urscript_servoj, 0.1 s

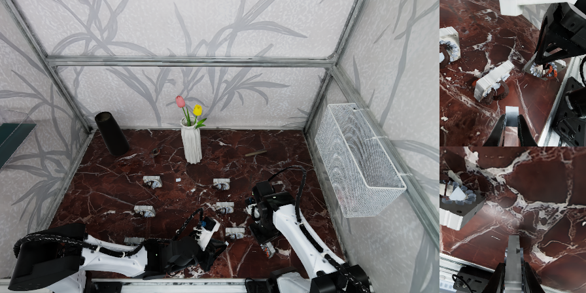R joints 14 67 43 -67 1 -13, 158 -267 78, -1 -1 -100, 45 -89 0, 22. L joints -77 98 39 31 -11 -33, 127 -123 84, 36 -80 -49, -70 -58 42, 14. Camera -102 -110 867, 64 -1 -76, 0 -100 1
servoj([0.2516, 1.1678, 0.7585, -1.1776, 0.0091, -0.2307]) # right
rq_move(195) # right
servoj([-1.3408, 1.7102, 0.6851, 0.5419, -0.1888, -0.5841]) # left
rq_move(218) # left

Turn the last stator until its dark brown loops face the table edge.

servoj([0.2526, 1.1402, 0.8815, -1.3170, 0.0088, -0.2316]) # right
rq_move(217) # right
servoj([-1.4407, 1.8557, 0.7880, 0.8033, -0.3848, -0.8216]) # left
rq_move(221) # left
